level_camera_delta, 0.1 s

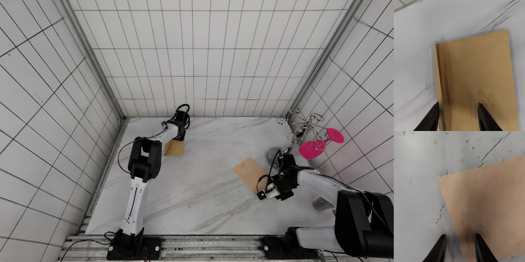R 367 785 276, -4 100 9, -38 -9 92, 33. L -141 765 611, -26 83 49, 94 33 -6, 44. Camera 800, 0 76 65, 100 0 0

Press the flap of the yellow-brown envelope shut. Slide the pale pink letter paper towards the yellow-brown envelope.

R500504496498500500499 L510469501501498462511
